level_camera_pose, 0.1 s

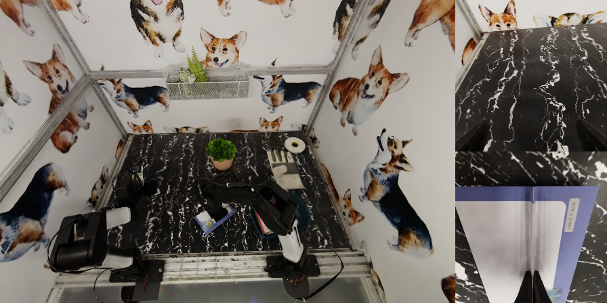R -60 854 333, -3 100 1, 62 3 -78, 2. L -407 799 488, -7 45 89, 100 8 4, 93. Camera 884, -1 77 64, 100 1 0
R485714333497600501562503422002 L398700372493545589600508504093

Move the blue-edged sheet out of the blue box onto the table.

R487714332502600501561500420000
